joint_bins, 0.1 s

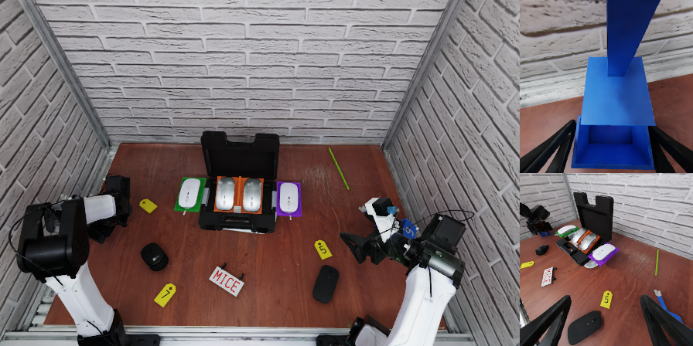R joints -37 51 48 -58 -62 -57, 236 -294 243, 72 56 -41, 61 -79 -1, 92. L joints 9 108 59 -20 -42 -62, 353 473 32, 14 70 -70, 98 -20 -1, 91. Camera -119 -43 881, 63 -1 -77, 0 -100 2

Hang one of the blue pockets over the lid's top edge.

128 128 128 128 128 128 254 128 128 128 128 128 128 173
